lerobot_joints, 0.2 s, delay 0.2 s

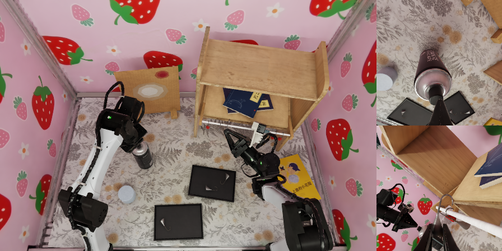R joints 9 95 37 68 -34 55, 414 -150 253, 73 67 14, 52 -41 -75, 16. L joints -17 113 117 -83 -1 -63, 395 191 218, 19 -5 -98, 71 -68 18, 0. Camera 0 0 1085, 47 0 -88, -1 -100 0
{"right_j1.pos": 8.8, "right_j2.pos": 94.8, "right_j3.pos": 36.7, "right_j4.pos": 67.6, "right_j5.pos": -33.8, "right_j6.pos": 54.6, "right_grip.pos": 16, "left_j1.pos": -16.7, "left_j2.pos": 113.4, "left_j3.pos": 117.3, "left_j4.pos": -82.5, "left_j5.pos": -0.7, "left_j6.pos": -63.3, "left_grip.pos": 0}

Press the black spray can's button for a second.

{"right_j1.pos": 7.7, "right_j2.pos": 99.0, "right_j3.pos": 36.7, "right_j4.pos": 72.7, "right_j5.pos": -34.9, "right_j6.pos": 55.3, "right_grip.pos": 0, "left_j1.pos": -16.7, "left_j2.pos": 113.4, "left_j3.pos": 117.3, "left_j4.pos": -82.5, "left_j5.pos": -0.7, "left_j6.pos": -63.3, "left_grip.pos": 0}
